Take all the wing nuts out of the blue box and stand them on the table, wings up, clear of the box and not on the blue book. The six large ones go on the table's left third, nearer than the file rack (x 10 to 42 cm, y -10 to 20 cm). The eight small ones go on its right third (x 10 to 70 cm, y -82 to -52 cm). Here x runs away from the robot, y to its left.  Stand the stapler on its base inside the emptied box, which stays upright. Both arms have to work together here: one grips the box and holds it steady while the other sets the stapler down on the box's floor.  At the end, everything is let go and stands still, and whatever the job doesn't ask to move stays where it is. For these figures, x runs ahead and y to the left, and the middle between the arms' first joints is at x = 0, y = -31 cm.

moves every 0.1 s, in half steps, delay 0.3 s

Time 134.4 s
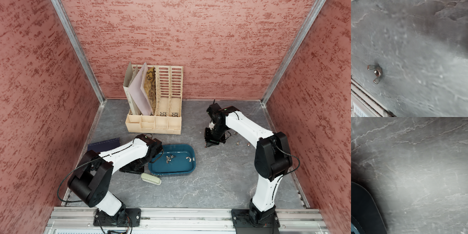C551 R544699362473596498594526478006 L441700329440580503580560507043

R582460601571604546500 L658484545504570434500
R579462593572596538500 L660484543502570434500
R581460589574592530500 L658482543500568434500
R575464582571580522500 L644486542499560440500
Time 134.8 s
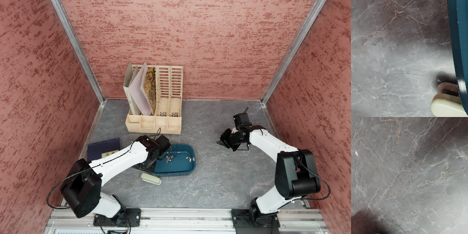C551 R560703368459584535558554438006 L460699334468593520592536481043

R572466576569572516500 L632490544501552446500
R554486563558556509500 L596512542502536462500
R541514548544542505500 L566526542504522472500
R526524532530526502500 L538526534503512482500
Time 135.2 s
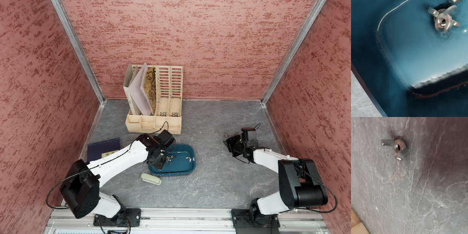C551 R570709373471569566524572435006 L478698338498598522589511455043

R515520525522514499500 L521526525501506488500
R509504523520508499500 L517518515500506492500
R507512512512508499500 L517510513503506490500
R508510502506508498500 L517504513503506490500
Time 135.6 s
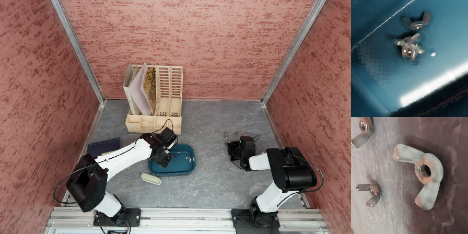C551 R575720375482563575512577438006 L484702341509598520585503448043

R508510494502508498500 L517502513503506490500
R509510490498508498500 L517500513503506490500
R509510488496508498500 L517500513503506490500
R509510488496508498500 L515502511502504492500
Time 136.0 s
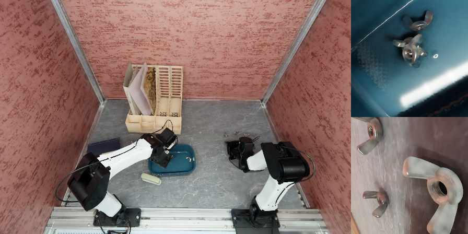C551 R575721378482558580511582444006 L484703342508598519585503447043

R509510488496508498500 L512502507502502494500
R509510490496506498500 L506502502
R509510490496506498500
R506510492496504498500
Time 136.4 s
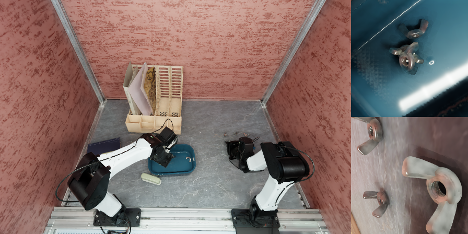C551 R575721378482557580511582444006 L486703343512597520584501446043

R506510492
R504510494
R504510494
R504510494
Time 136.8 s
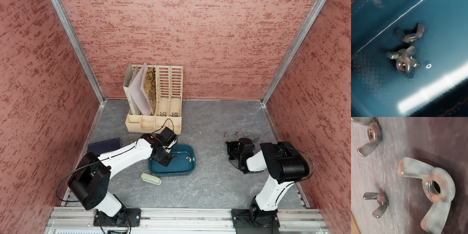C551 R576721378484557581510582444006 L487703343513597521584500446043

R504508494
R502506496
R500506496
R500506496
R502506496
R502506496
R500506496
R500506496
R500506496
R502506496
R500506496
R500502496496500500514 L509516511502504498495
R500500494496498500508 L519534521506508496495
R501502482 L518554527506508496494
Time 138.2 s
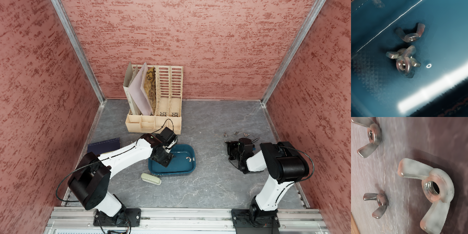C551 R576721378485557581510582444006 L487704343513597520584500446043

R502510466494498500500 L516566529504506498494
R505504448488498499500 L512558527504504498495
R506500434484496501500 L512546527
R503470444486496501500 L513536523504502496500
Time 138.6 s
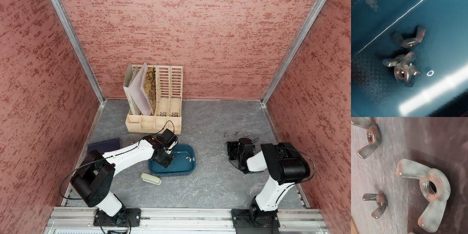C551 R576721376486558580510582443013 L487709344513597520583500444035

R500440462492496502500 L513534523
R494416494508494502500 L511534515
R492396528526494504500 L508536508500502500500
R491404548534494504500 L506524506
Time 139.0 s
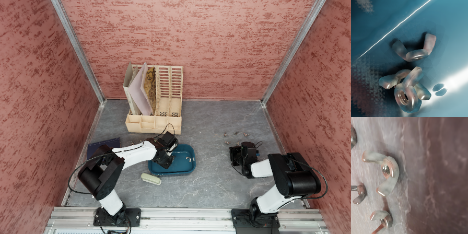C551 R578721366488566574510575435013 L487717346513597520583501444032

R489412555536494504500 L508514508
R488414561538494504500 L506506508
R488410565540494506500 L506506506
R486408567542494506500 L506506506
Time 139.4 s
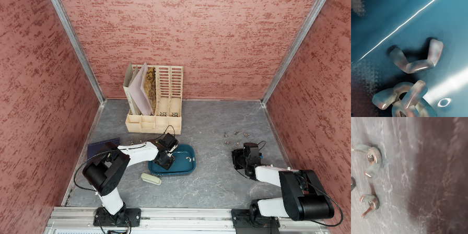C551 R579718360488572569511570429013 L488721347512597520583501444032

R486406569542494506500 L504506504
R486412565540492506500 L504506504500502498495
R489430553534494504500 L502504502500502498495
R492450538526496504500 L502502502500500500494
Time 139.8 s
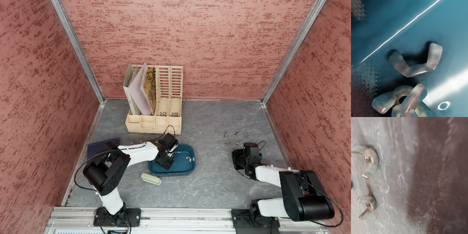C551 R579717360488571569510570429013 L488721347513597520583501444032

R493466526520496501500 L500502498498500500494
R495472520516498501500 L500502498498500500494
R497478516512498501500 L500502498498500500494
R497486510508500500500 L500502496498500500494
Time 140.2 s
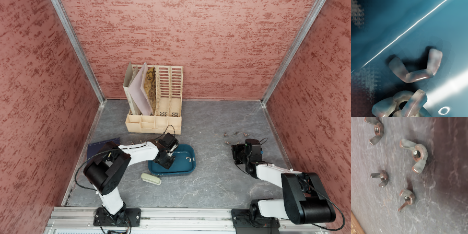C551 R578711365486564575510576436013 L488721348513597521583501444026

R500494504 L502502496498500500494
L502502496498500500494
L502502496498500500495
R500504496 L502502496498500500495
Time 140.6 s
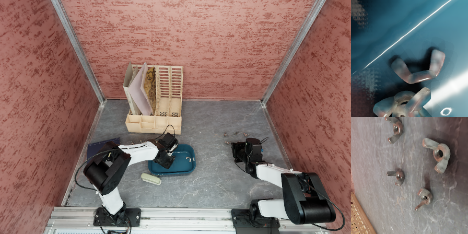C551 R578708368485559579511581442013 L488721348513597521583501444018

R500504496 L500502496498500500507
R500504496 L500502496
R500506496
R500506496
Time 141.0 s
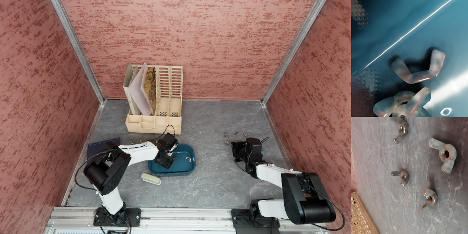C551 R578707368485558580511581443013 L488721348513597521583501444018

R502506496
R502506496
R500506496
R500506496
R502506496
R502506496
R500506496
R500504498
R500504498
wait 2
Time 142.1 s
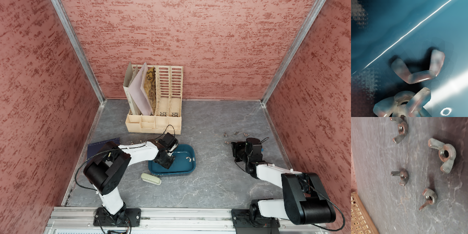C551 R578707368485558580511581443013 L488721348513597521583501444018

hold
L503494488496502502500
L507486478492504504500
L520464473486514493500
L530442474485524485507
L543438480482538469500
L557436489481550455507
L500500500500500500500
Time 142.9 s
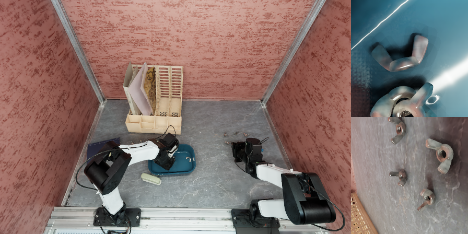C551 R578707368485559580510581442013 L489721344515598512581495442014

L500500500500500500507
L492502502506496506500
L501486516508500498507
L505482520512500499500
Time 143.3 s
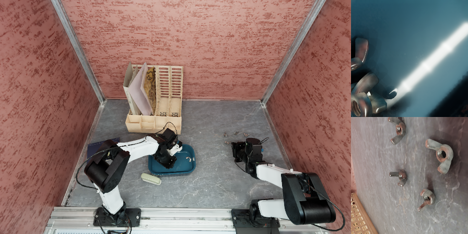C551 R578707368485559580510581442013 L494717341528596498572477434011

L505482520512500499507
L503482522514500499500
L503482522514500499507
L503482522514500499500
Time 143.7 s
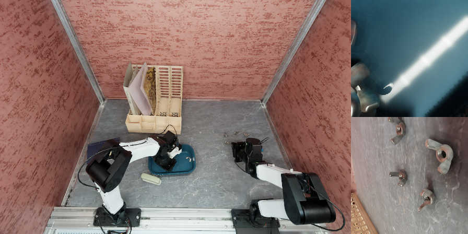C551 R578707368485559580510581442013 L493719338525597494573477436008

L505482520512500499507
L505482520512500499500
L505484516510500497507
L503488512506500496500
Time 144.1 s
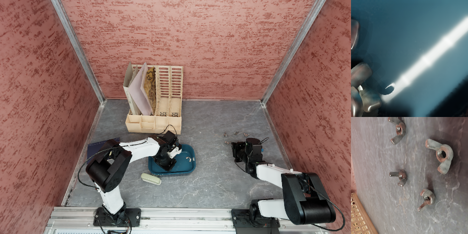C551 R578707368485559580510581442013 L493719338524597495573478436004

L502494504502500498507
hold
L500502498500502500507
hold
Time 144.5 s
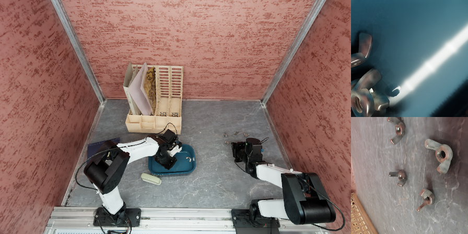C551 R578707368485559580510581442013 L494717341526597500573480435001

hold
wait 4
L494496504498470504540
L490488507498440508540
L483470509499400514540
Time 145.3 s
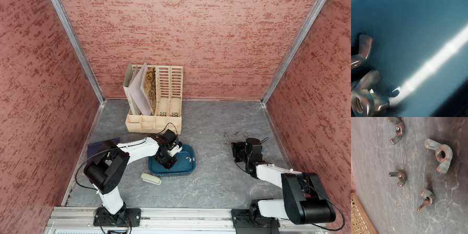C551 R578708368485559579510581442013 L494717341526597500573481434000

L482454507501370516526
L480442501501354518517
L478436501503344520500
L480434503501344520500
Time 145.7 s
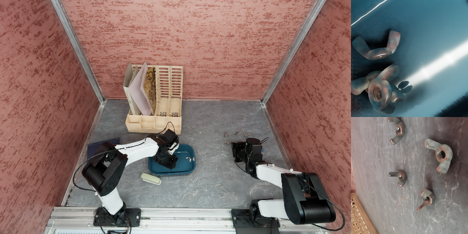C551 R578708368485559579510581442013 L493715342521597507588484456055

L478436499501348520500
L484460507497370516500
L487490509493392516500
L480528505491432516500
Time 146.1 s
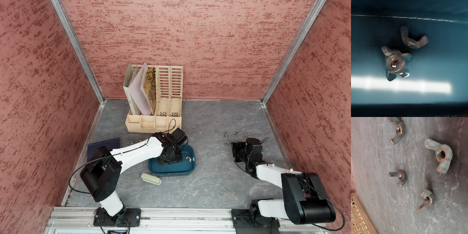C551 R578708368485559579510581442013 L496702344509598520597487521065

L478550503493466516500
L474546495493486516500
L476538495495492514500
L480530495495494514500
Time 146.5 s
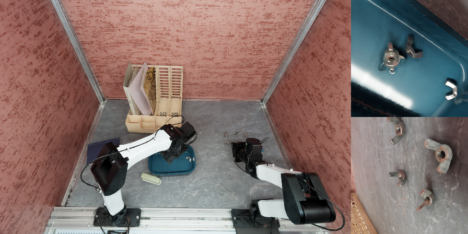C551 R578708368485559579510581442013 L498697348499598521578487562065

L480528495495494512500
L480526495495494512500
L480526495495494512500
L482524493495496512500
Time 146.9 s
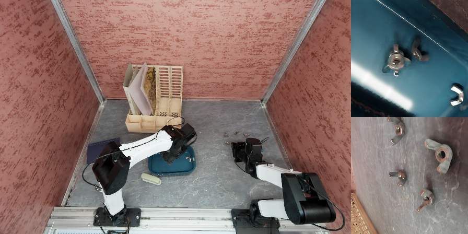C551 R578708368485559579510581442013 L498699347498598520577489563065

L486516495498496508500
L490506495
L494500498
L496498498
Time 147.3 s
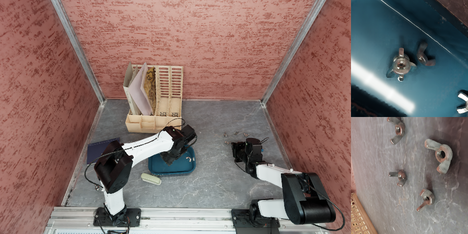C551 R578708368485559579510581442013 L496702347494598519576492565065

hold
hold
hold
hold
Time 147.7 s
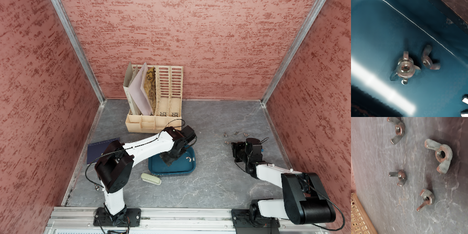C551 R578708368485559579510581442013 L496702347493598519575493566065

hold
L504514498496496504495
L506532494491490510495
L510554499489490511494
L516568505491490510494
